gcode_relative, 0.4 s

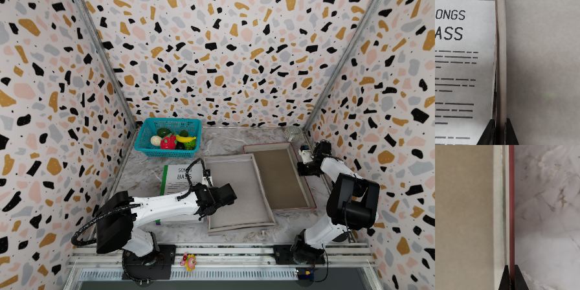R 367 -404 72, 42 -1 -91, 5 -100 3, 5. L 212 78 116, 60 6 -80, 10 -100 0, 11. Camera -136 54 862, 65 -2 -76, 0 -100 2

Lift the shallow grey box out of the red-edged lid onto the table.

T1 G91 G1 X17.0 Y-55.5 Z0.5 A-0.1 B0.1 C-0.1 S0.0
T2 G91 G1 X0.3 Y-16.2 Z-6.5 A0.0 B0.0 C0.0 S0.0
